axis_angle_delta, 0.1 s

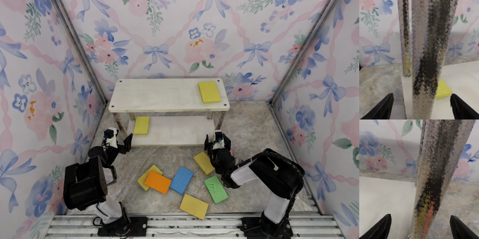R 383 -117 125, 100 0 -8, 1 -99 12, 77. L 377 347 151, 95 -30 -3, -30 -95 4, 77. Camera -113 69 872, 63 0 -78, 0 -100 0

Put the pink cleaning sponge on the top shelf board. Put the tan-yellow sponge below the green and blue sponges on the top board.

right position: -5.4 -2.8 -4.2; rotation: 0.13 0.89 -0.43 14.9; gripper: 7.8
left position: -5.0 -1.4 -4.7; rotation: 0.09 0.77 -0.64 15.9; gripper: 7.8
